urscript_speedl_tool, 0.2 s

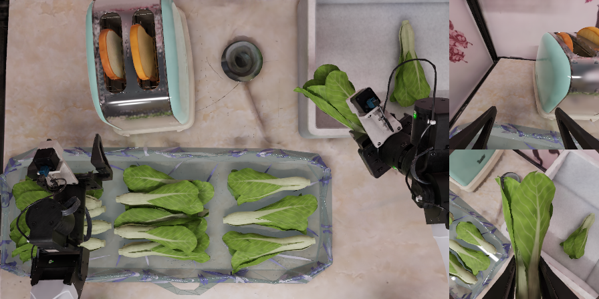R 228 765 66, -32 86 40, 78 0 62, 32. L -318 808 44, -9 36 93, 99 -2 10, 94. Camera 953, -3 100 4, 100 3 0

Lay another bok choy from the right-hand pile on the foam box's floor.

speedl(in_tool([0.088, 0.235, 0.067, -0.55, -0.01, 0.95]), a=5) # right
rq_move(183) # right
speedl(in_tool([0.000, 0.000, 0.000, 0.00, 0.00, 0.00]), a=5) # left
rq_move(0) # left
